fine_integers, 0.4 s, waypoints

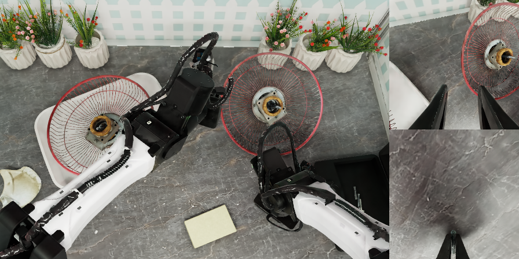R 267 -218 14, 13 -12 -98, -64 -77 1, 6. L 475 -51 201, 71 -37 -60, -39 -92 12, 33. Camera 72 1 867, 43 -3 -90, -2 -100 2
26678,-21840,1391,28798,-10414,2444,611,47512,-5082,20134,25450,-4390,12342,3257

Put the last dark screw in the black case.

26678,-21840,3891,28841,-10354,2490,0,47518,-5115,20234,25436,-4401,12276,3296
